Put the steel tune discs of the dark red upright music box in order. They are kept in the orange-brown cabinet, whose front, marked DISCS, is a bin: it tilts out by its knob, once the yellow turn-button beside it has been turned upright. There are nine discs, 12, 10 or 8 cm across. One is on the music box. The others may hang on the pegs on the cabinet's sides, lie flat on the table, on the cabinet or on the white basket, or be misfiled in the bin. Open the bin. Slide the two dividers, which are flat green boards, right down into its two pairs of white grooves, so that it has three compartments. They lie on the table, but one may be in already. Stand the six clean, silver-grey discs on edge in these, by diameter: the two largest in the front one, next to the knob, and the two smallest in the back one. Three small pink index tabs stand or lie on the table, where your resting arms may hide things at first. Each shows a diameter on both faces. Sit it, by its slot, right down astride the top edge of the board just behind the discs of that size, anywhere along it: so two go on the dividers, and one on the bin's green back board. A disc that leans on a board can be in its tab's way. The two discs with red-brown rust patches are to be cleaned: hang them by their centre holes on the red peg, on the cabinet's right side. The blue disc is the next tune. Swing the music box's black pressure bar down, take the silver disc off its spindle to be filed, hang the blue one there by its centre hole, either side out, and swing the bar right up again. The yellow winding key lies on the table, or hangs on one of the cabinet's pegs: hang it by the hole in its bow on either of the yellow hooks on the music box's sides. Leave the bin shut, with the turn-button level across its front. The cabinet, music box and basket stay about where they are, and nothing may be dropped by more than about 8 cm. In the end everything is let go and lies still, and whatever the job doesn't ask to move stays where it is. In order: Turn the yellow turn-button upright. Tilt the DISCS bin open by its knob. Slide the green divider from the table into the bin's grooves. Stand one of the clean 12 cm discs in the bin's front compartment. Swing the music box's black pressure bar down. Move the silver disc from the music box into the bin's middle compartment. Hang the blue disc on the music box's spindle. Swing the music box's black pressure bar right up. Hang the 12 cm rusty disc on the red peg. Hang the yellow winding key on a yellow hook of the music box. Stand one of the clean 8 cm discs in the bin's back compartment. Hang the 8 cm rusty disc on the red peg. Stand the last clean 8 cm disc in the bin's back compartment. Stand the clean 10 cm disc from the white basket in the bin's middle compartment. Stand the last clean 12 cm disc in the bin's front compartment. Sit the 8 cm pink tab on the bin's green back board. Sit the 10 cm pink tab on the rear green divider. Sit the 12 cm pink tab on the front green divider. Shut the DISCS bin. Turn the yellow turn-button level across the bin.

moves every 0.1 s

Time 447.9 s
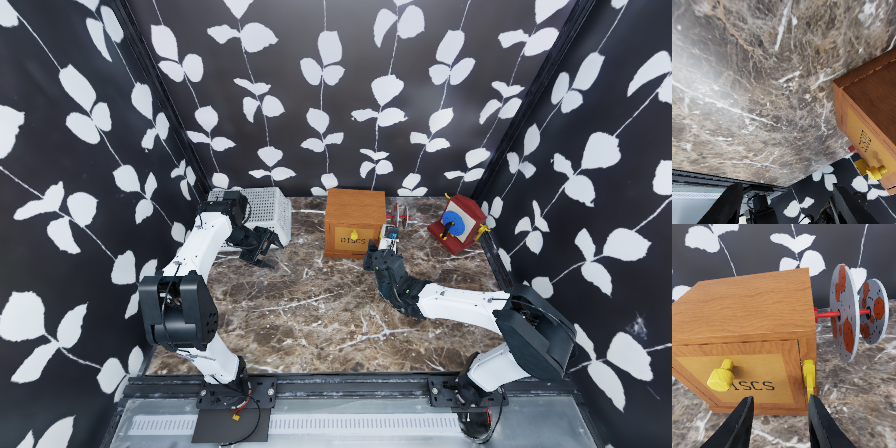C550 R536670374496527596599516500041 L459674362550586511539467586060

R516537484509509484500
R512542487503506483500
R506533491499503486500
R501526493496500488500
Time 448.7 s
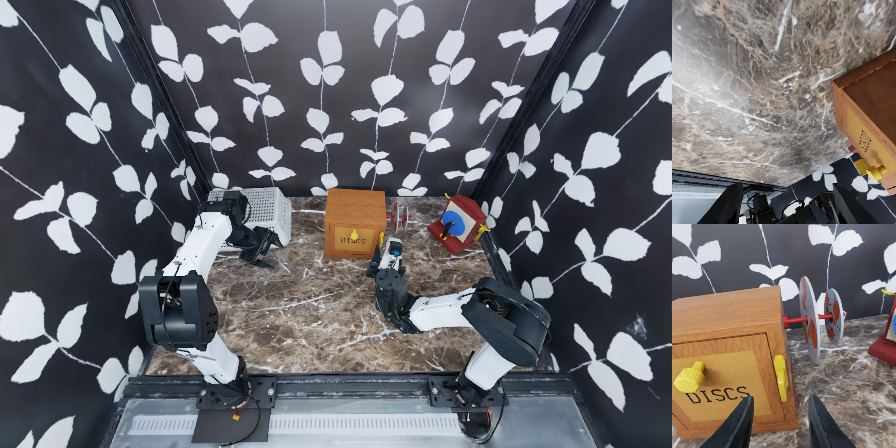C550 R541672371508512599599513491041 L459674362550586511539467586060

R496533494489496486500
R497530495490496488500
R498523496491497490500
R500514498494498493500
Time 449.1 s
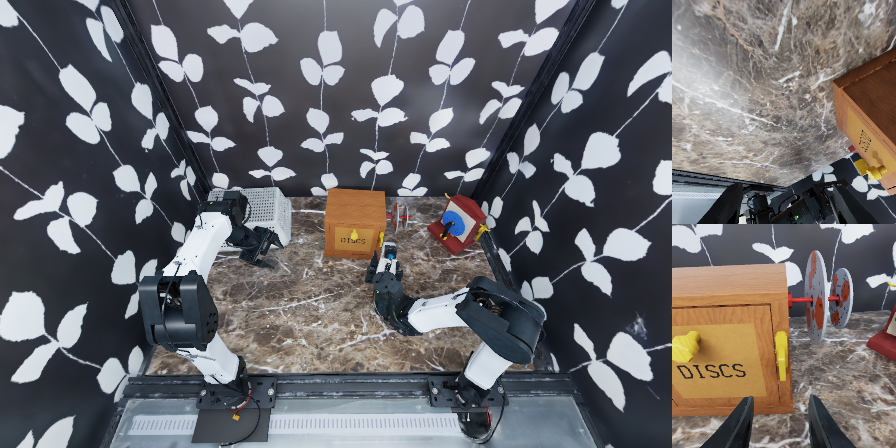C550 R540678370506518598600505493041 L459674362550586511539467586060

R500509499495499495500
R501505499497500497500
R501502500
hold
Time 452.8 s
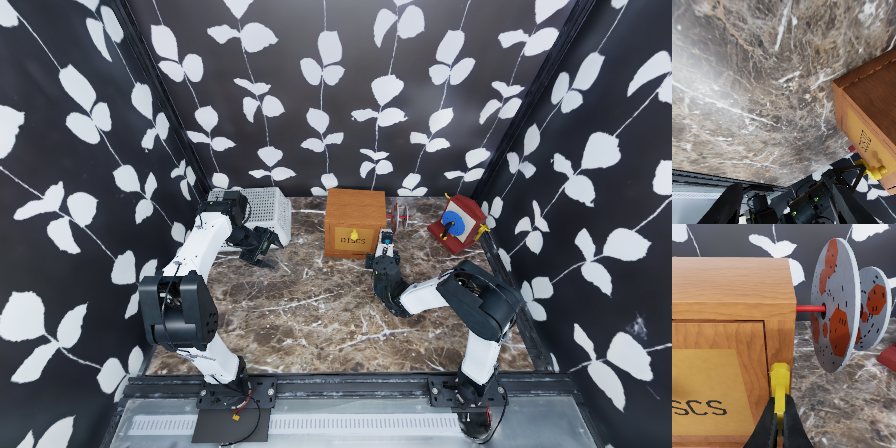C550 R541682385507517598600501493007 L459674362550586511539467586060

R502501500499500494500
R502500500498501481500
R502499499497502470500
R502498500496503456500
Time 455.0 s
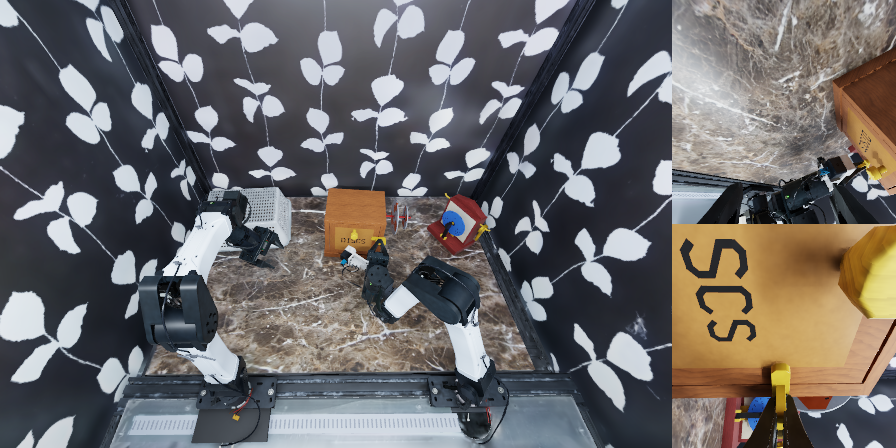C550 R540681385526499597500400499007 L459674362550586511539467586060

R502497499
R502497499
R502497500
R503497500
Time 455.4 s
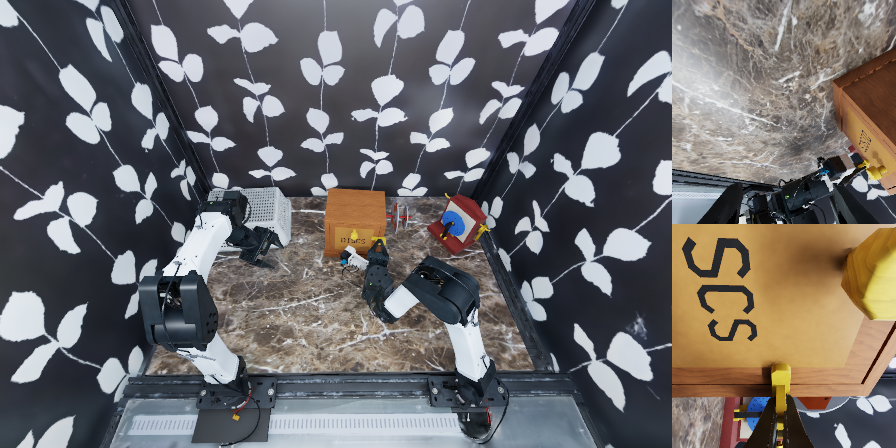C550 R540681385526498597499400499007 L459674362550586511539467586060

R502497500
R502497499
R502497499501501499524
R502497500501501500524
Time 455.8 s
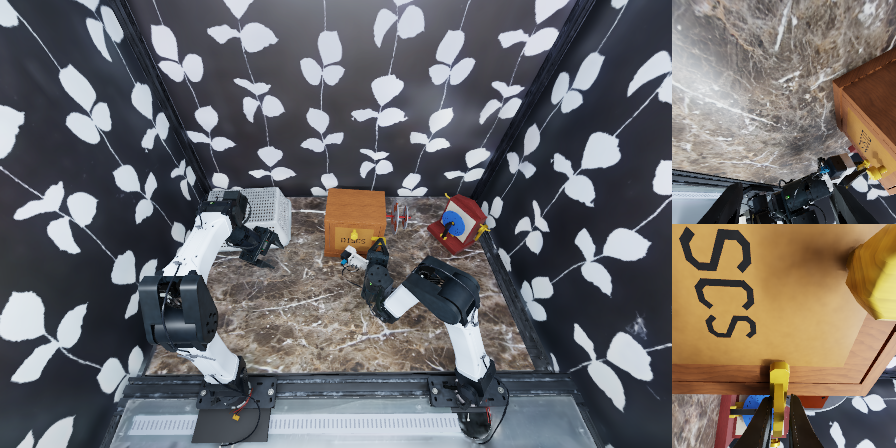C550 R541680385528498596496400499022 L459674362550586511539467586060

R500499500501500502515
R498503500500498503500
R497504500500497503500
R497504500500497503500
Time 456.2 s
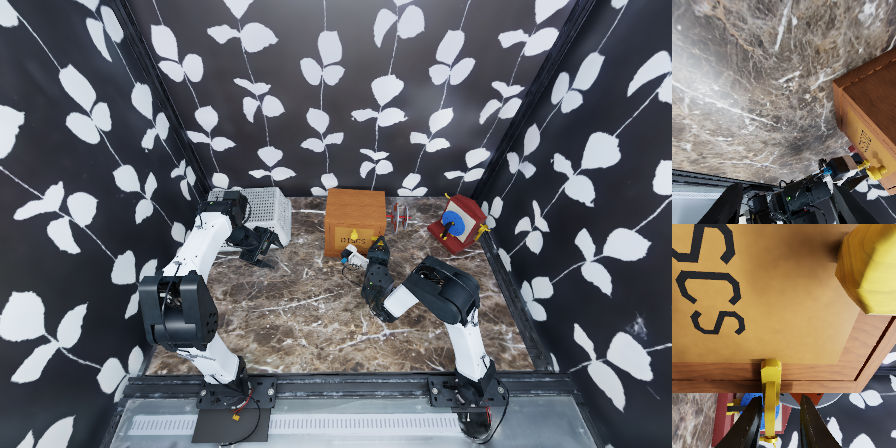C550 R541679385529497596496400498030 L459674362550586511539467586060

R499503499500498503500
R500503499
R499503492499500501500
R498503485
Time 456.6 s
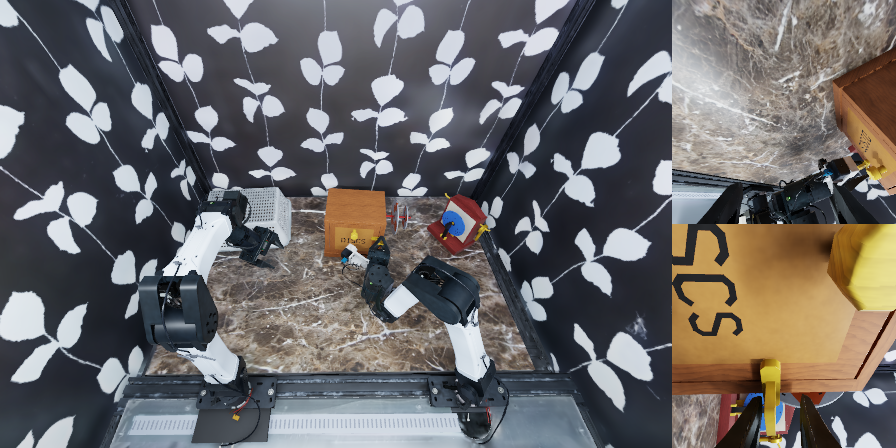C550 R542680384529497596499400497030 L459674362550586511539467586060

R496504475498500498500
R492503466498500497500
R493487463
R497471464500500500500
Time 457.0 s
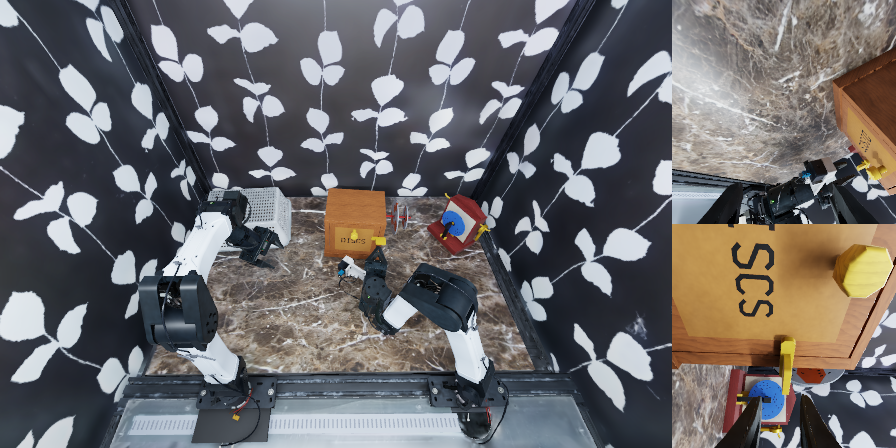C550 R538681375527499596496400500030 L459674362550586511539467586060

R502463471502501502500
R504466477501501502500
R503485486
R502500492497501495500
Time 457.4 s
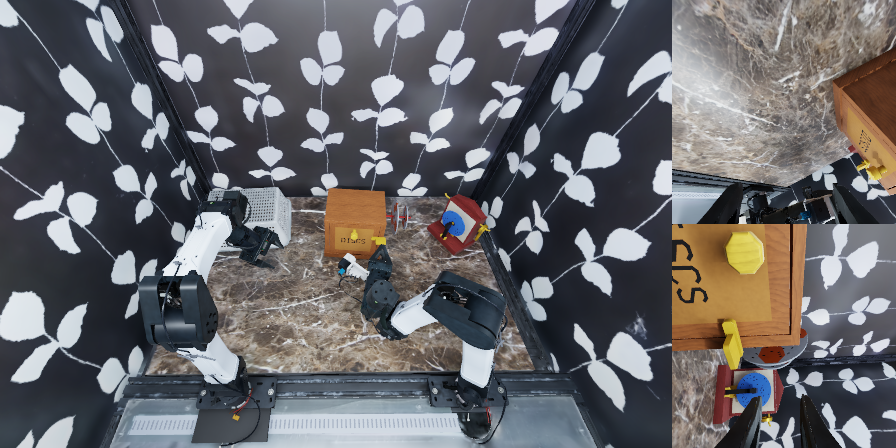C550 R539669369527496596503400495030 L459674362550586511539467586060

R502506496497501494500
R501506496497500495500
R500506497497500495500
R500506497497500495500
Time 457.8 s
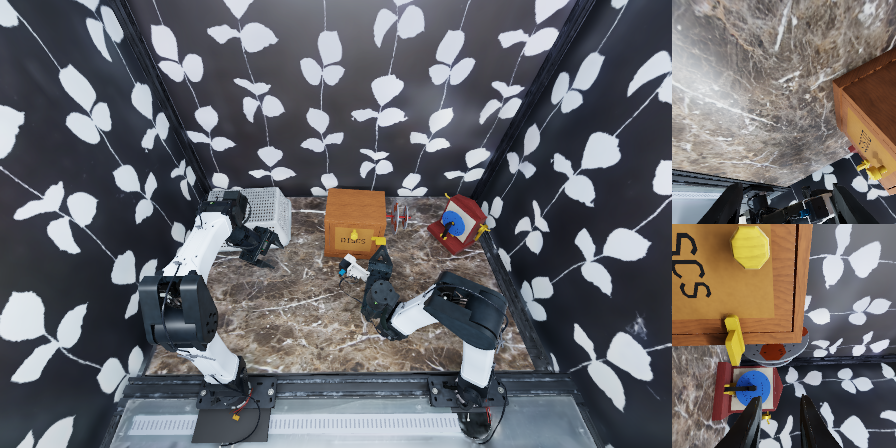C550 R539670368528497596501400497030 L459674362550586511539467586060

R500504497498500496500
R500503498
hold
hold
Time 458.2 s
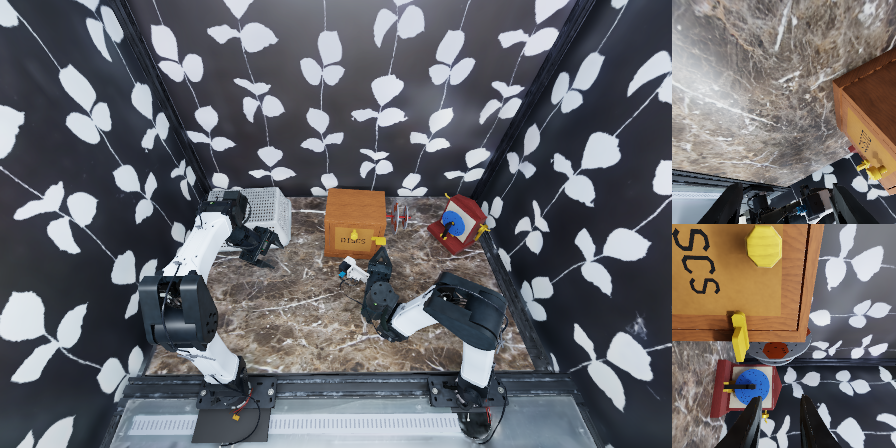C550 R539671368528498596498400498030 L459674362550586511539467586060

hold
hold
hold
hold
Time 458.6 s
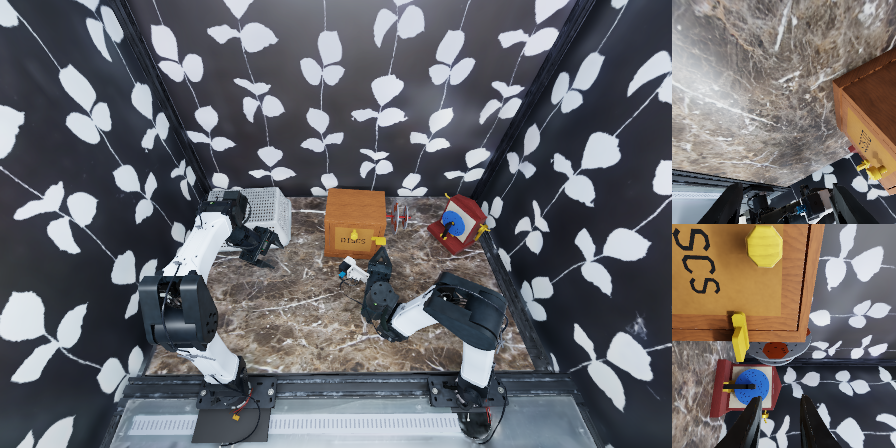C550 R539670368528498596497400498030 L459674362550586511539467586060

hold
hold
hold
hold
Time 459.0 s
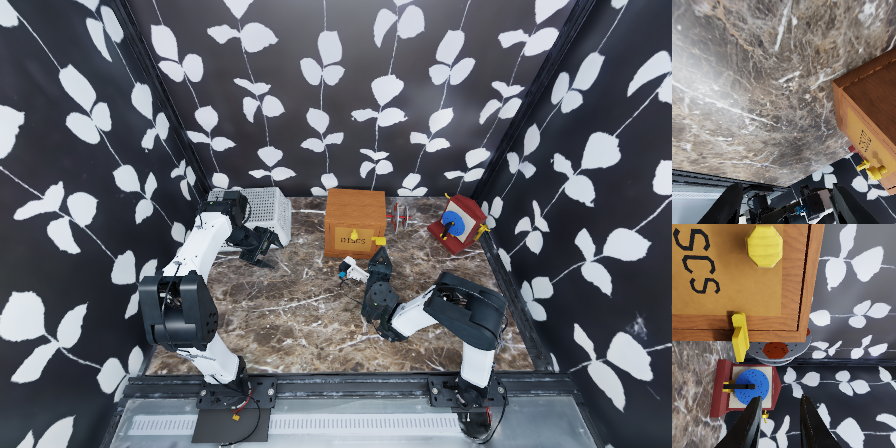C550 R539670368528498596497400498030 L459674362550586511539467586060

hold
hold
hold
hold
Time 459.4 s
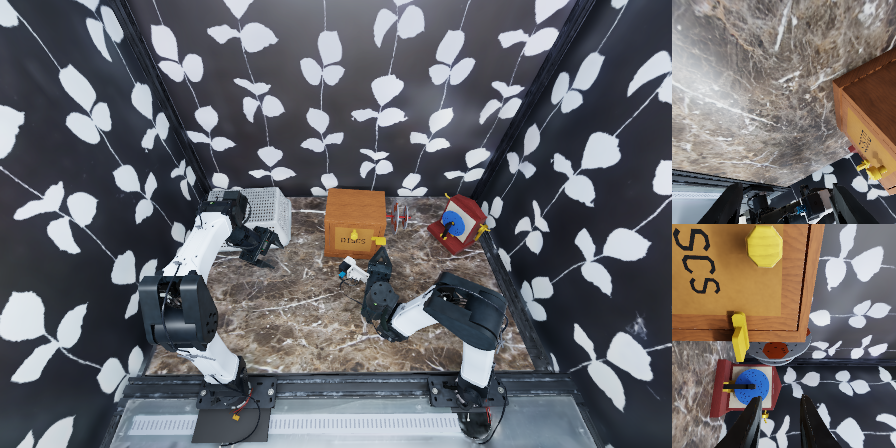C550 R539670368528498596497400498030 L459674362550586511539467586060

done
